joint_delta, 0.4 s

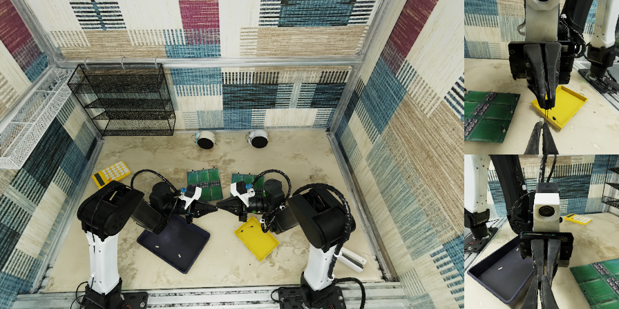R joints 24 105 30 69 -65 -2, 267 -28 136, 4 100 -4, 100 -4 -7, 3. L joints -26 119 38 76 69 1, 271 -2 102, -10 -100 -3, -99 9 7, 3. Camera -127 -61 884, 63 -1 -77, -3 -100 -1

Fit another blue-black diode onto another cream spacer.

R502498501566525510497 L500503511532495492497
